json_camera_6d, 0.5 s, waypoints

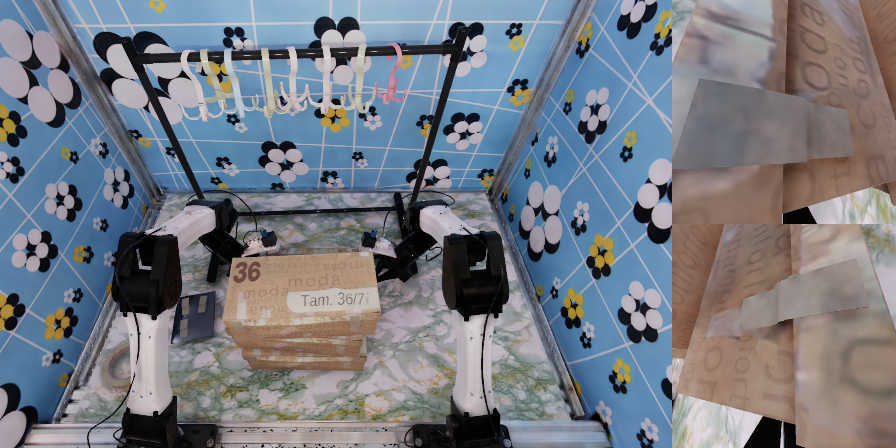R 105 142 929, -65 65 39, 1 -51 86, 0. L -189 141 938, 66 65 38, -1 51 -86, 0. Camera 879, -1 -64 -77
{"right": {"position": [0.105, 0.142, 0.929], "rotation": [-0.758, -0.564, -0.328, 0.008, -0.510, 0.860], "gripper": 0.000}, "left": {"position": [-0.189, 0.141, 0.938], "rotation": [0.752, -0.563, -0.342, -0.006, 0.514, -0.858], "gripper": 0.000}}

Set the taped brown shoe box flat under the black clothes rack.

{"right": {"position": [0.078, 0.105, 0.896], "rotation": [-0.681, -0.584, -0.441, -0.037, -0.574, 0.818], "gripper": 0.000}, "left": {"position": [-0.166, 0.108, 0.903], "rotation": [0.679, -0.584, -0.444, -0.045, 0.571, -0.820], "gripper": 0.000}}
